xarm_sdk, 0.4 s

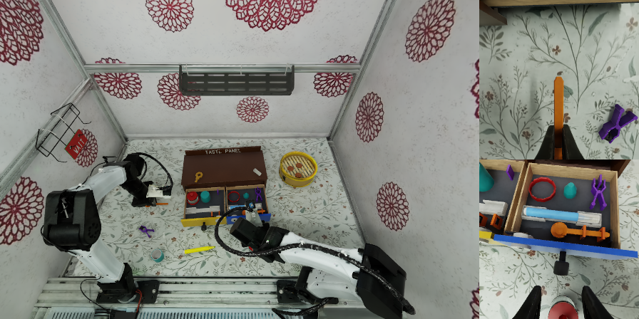R 195 -120 102, 63 13 -76, 20 -98 0, 39. L 312 281 72, 3 -19 -98, -100 -5 -2, 8. Camera -139 -87 894, 64 1 -77, 0 -100 -1
right.set_servo_cartesian([195.0, -119.9, 101.6, 179.9, -40.3, 11.5])
right.set_gripper_position(352)
left.set_servo_cartesian([311.9, 281.2, 72.0, -178.8, -11.1, -87.4])
left.set_gripper_position(69)

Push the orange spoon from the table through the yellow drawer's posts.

right.set_servo_cartesian([195.0, -120.0, 101.6, 179.7, -40.3, 11.6])
right.set_gripper_position(362)
left.set_servo_cartesian([290.4, 206.9, 116.4, -179.9, -13.3, -85.5])
left.set_gripper_position(0)
